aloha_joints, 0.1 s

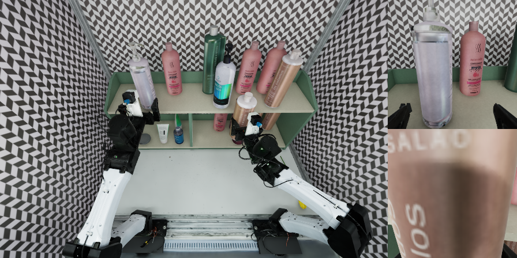R joints 35 66 49 28 23 -5, 359 -134 391, 97 19 15, 19 -98 2, 73. L joints -9 61 72 -4 -4 0, 361 264 492, 99 -8 12, -8 -100 1, 94. Camera -110 65 899, 63 1 -78, 0 -100 -1
[-0.161, 1.061, 1.264, -0.068, -0.066, 0.006, 0.99, 0.610, 1.146, 0.851, 0.492, 0.407, -0.096, 0.78]

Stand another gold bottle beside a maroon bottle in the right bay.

[-0.161, 1.061, 1.264, -0.068, -0.066, 0.006, 1.00, 0.489, 1.120, 0.704, 0.604, 0.245, -0.057, 0.35]
